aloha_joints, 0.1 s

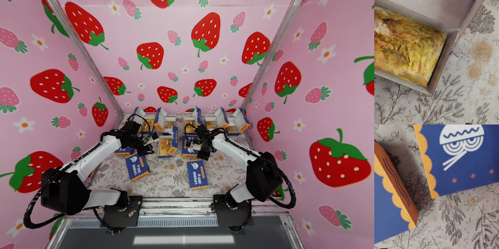R joints 31 88 64 -56 1 -45, 258 -155 112, 14 8 -99, 96 -26 12, 74. L joints -14 81 62 -55 26 47, 262 168 152, 13 -48 -87, -90 -42 10, 36. Camera -73 -51 800, 64 -1 -77, -1 -100 0
[-0.238, 1.414, 1.075, -0.963, 0.448, 0.819, 0.38, 0.540, 1.542, 1.118, -0.984, 0.010, -0.782, 0.77]

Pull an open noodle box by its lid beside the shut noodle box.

[-0.346, 1.512, 1.143, -0.875, 0.613, 1.040, 0.38, 0.540, 1.542, 1.118, -0.984, 0.010, -0.782, 0.77]
